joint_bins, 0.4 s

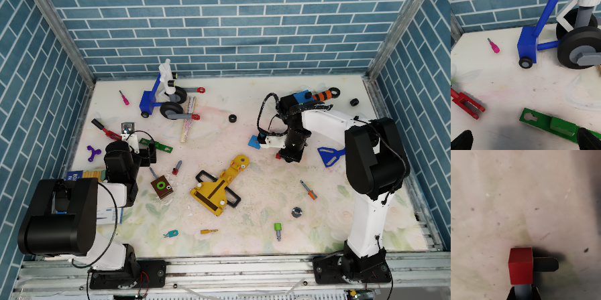R joints 19 117 81 -54 1 -49, 350 -182 13, 0 -1 -100, 93 -37 0, 11. L joints 1 90 22 45 -4 5, 387 318 80, 91 7 -40, 3 -99 -11, 92. Camera -100 31 833, 51 0 -86, -2 -100 -1

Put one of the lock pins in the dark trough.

140 119 128 139 146 116 0 121 137 167 74 146 151 76
